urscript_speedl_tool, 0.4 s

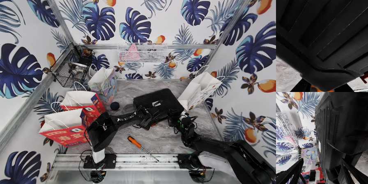R 234 696 354, -34 29 89, 9 96 -27, 90. L 38 753 281, -1 99 16, 90 7 -43, 43. Camera 798, 0 78 63, 100 0 0

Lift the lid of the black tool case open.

speedl(in_tool([-0.001, 0.000, 0.001, 0.01, 0.00, 0.00]), a=5) # right
rq_move(10) # right
speedl(in_tool([-0.003, -0.006, -0.024, 0.01, -0.06, 0.01]), a=5) # left
rq_move(155) # left
